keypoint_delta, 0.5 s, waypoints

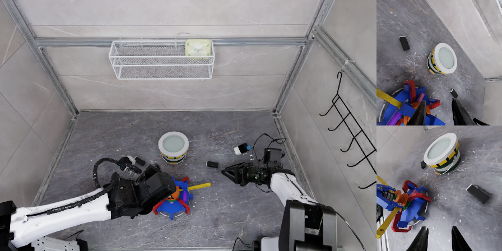R 157 762 415, -80 46 38, 59 55 59, 30. L -120 670 367, 0 55 84, 66 -63 41, 32. Camera 885, 0 76 65, 100 0 0

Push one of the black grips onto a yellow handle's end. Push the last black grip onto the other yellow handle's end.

R521526544493508453482491489 L491494575440539480431519447
